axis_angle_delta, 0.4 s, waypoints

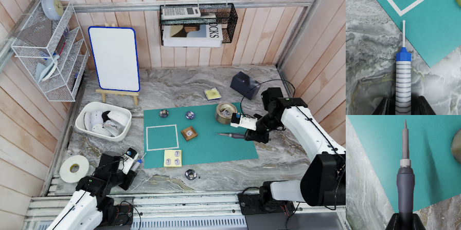R 234 -267 122, 11 28 -95, 92 -38 0, 15. L 160 219 17, 44 -32 -83, -59 -81 0, 34. Camera -141 43 871, 56 -2 -83, -7 -100 -2

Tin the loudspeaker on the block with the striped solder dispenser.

right position: 0.0 0.0 0.0; gripper: 0.0
left position: 0.4 -0.2 0.1; rotation: -0.41 -0.87 -0.28 1.0; gripper: 3.5
